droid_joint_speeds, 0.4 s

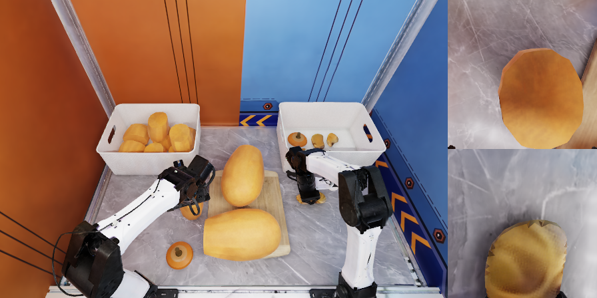R joints 14 119 82 -61 19 103, 353 -274 16, -2 -34 -94, -100 -2 3, 43. L joints -31 84 67 -57 -19 -48, 288 189 130, 39 15 -91, 32 -95 -1, 93. Camera -129 57 873, 65 1 -76, 0 -100 -1

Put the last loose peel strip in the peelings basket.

[-0.01, -0.19, 0.24, -0.33, 0.05, -0.12, 1.00, -0.03, 0.04, -0.01, 0.03, -0.01, -0.03, 0.00]
